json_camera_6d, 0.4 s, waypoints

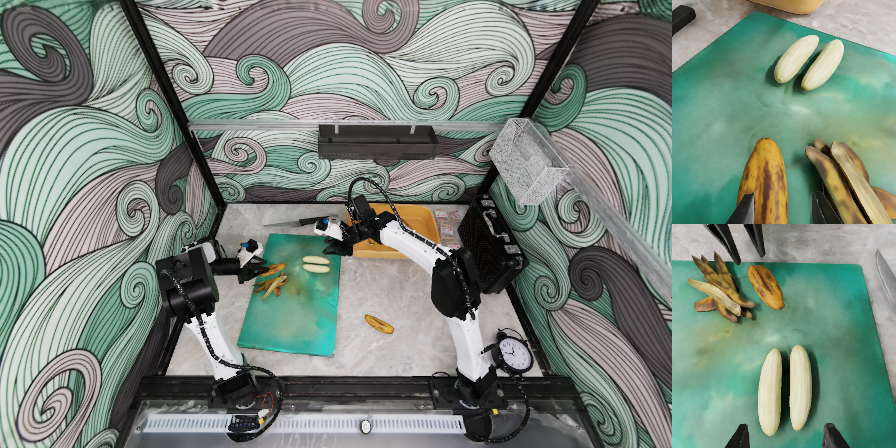R -30 75 910, -74 36 57, 9 -79 61, 39. L -250 148 957, 80 8 59, 40 67 -63, 30. Camera 892, 0 -65 -76
{"right": {"position": [-0.030, 0.075, 0.910], "rotation": [-0.671, -0.499, -0.548, 0.088, -0.788, 0.609], "gripper": 0.039}, "left": {"position": [-0.250, 0.148, 0.957], "rotation": [0.451, -0.739, -0.501, 0.397, 0.669, -0.629], "gripper": 0.030}}

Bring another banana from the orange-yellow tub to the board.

{"right": {"position": [0.035, 0.056, 0.926], "rotation": [-0.707, -0.598, -0.376, 0.276, -0.724, 0.632], "gripper": 0.040}, "left": {"position": [-0.252, 0.135, 0.951], "rotation": [0.465, -0.714, -0.523, 0.397, 0.697, -0.597], "gripper": 0.031}}
